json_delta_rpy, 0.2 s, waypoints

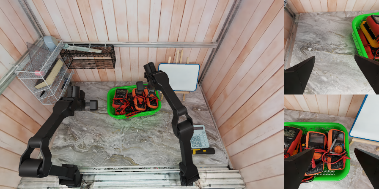R 488 -121 231, 54 8 -84, 14 -99 0, 85. L 388 287 184, 61 1 -80, 0 -100 -1, 85. Camera -116 -59 907, 63 -1 -78, -1 -100 0

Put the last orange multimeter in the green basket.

{"right": {"position": {"x": -0.3, "y": -1.8, "z": 4.9}, "rotation": {"roll": -0.3, "pitch": -0.4, "yaw": -0.5}, "grip": 1.00}, "left": {"position": {"x": 0.0, "y": 0.2, "z": 0.0}, "grip": 1.00}}
